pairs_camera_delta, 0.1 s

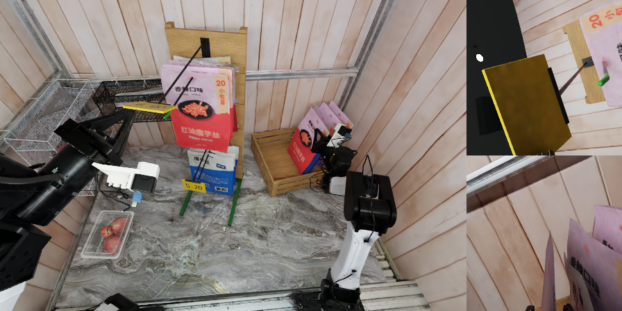R 346 -96 911, -13 -84 53, 91 12 40, 19. L -179 -67 381, 54 -76 36, -21 29 93, 2. Camera 858, -1 -66 -75

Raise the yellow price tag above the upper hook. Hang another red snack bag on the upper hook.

R: position x=+0 y=+0 z=+0 rotation rx=-0.2 ry=+0.1 rz=+0.1 grip=-19 | L: grip=-1
